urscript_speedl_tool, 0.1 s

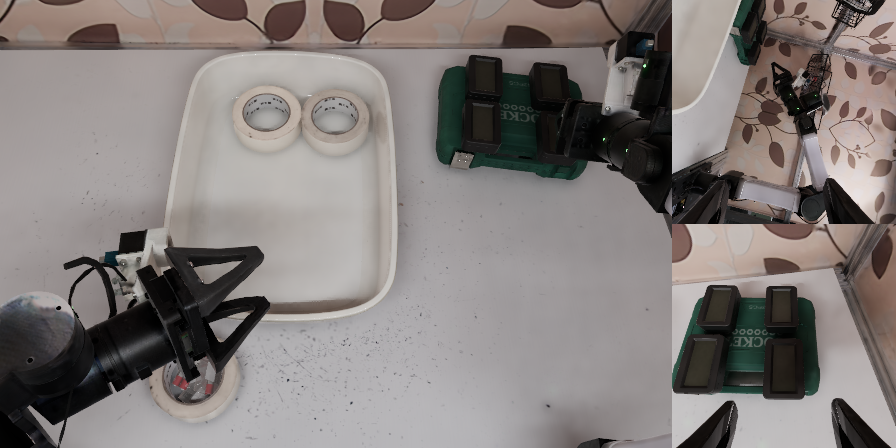R 356 564 456, 9 66 74, 99 0 -12, 66. L -62 480 189, 83 14 55, -1 -97 26, 70. Camera 729, 3 88 47, 100 -4 0

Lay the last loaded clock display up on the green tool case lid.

halt
